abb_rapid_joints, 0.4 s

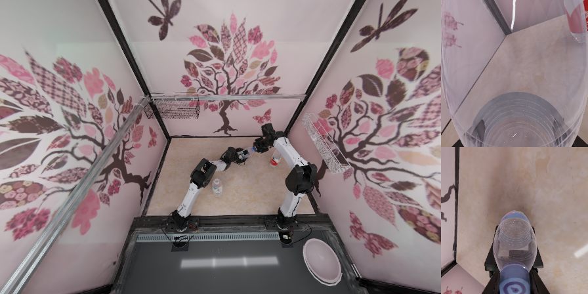R joints 11 108 104 -61 -11 77, 438 -191 198, 38 26 -89, -81 -37 -46, 31. L joints -38 139 90 31 21 33, 475 -135 82, 50 -82 -28, -82 -34 -45, 67. Camera -126 63 894, 64 0 -77, -1 -100 -1
T_ROB_R: MoveAbsJ [10.8,108.2,104.4,-61.1,-11.0,76.9], vmax, fine, tool0;
T_ROB_R: g_MoveTo 30.6;
T_ROB_L: MoveAbsJ [-38.1,138.8,90.3,31.3,20.8,33.4], vmax, fine, tool0;
T_ROB_L: g_MoveTo 67.0;

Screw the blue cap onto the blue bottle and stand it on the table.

T_ROB_R: MoveAbsJ [11.1,111.2,109.9,-66.8,-11.5,107.5], vmax, fine, tool0;
T_ROB_R: g_MoveTo 24.7;
T_ROB_L: MoveAbsJ [-38.0,138.6,90.2,30.9,21.0,34.0], vmax, fine, tool0;
T_ROB_L: g_MoveTo 56.3;
